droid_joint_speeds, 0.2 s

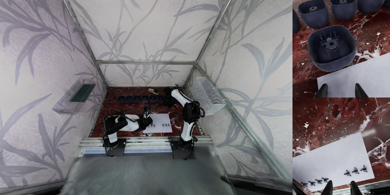R joints 17 113 97 -81 -5 37, 323 -183 126, -14 5 -99, -34 -94 0, 22. L joints -63 102 36 23 -43 -27, 265 20 55, 84 -18 -51, -26 -96 -7, 38. Camera -140 32 867, 63 0 -78, 3 -100 2

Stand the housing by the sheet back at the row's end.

[0.00, 0.00, 0.00, 0.00, 0.00, 0.00, 0.76, -0.33, 0.60, 0.54, -0.67, -0.77, -0.70, 0.60]
